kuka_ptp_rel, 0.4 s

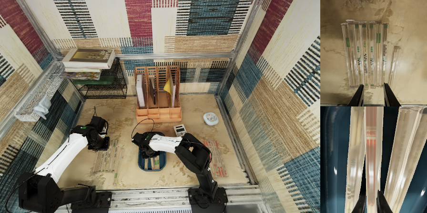R joints 56 114 74 -45 8 47, 233 -4 18, 16 1 -99, 15 -99 1, 18. L joints -13 75 59 -64 -2 -12, 242 258 126, 15 0 -99, 0 -100 0, 28. Camera -112 -59 915, 63 -1 -77, -3 -100 -1

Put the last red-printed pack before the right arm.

R: PTP_REL {A1 0.06, A2 -0.14, A3 -0.04, A4 0.26, A5 0.06, A6 -0.26}
R: GRIP(15.6)
L: GRIP(27.7)
